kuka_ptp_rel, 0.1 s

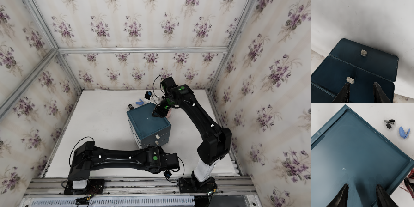R joints 24 99 101 -70 -24 -39, 321 -78 246, 16 53 -83, 94 -35 -4, 41. L joints -84 112 90 -60 -38 65, 144 -82 123, 63 -4 -78, -43 81 -39, 32. Camera -140 -69 866, 65 -1 -76, -1 -100 0

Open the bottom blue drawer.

R: PTP_REL {A1 0.02, A2 -0.38, A3 -1.47, A4 1.07, A5 -0.03, A6 -0.08}
R: GRIP(40.2)
L: GRIP(32.1)
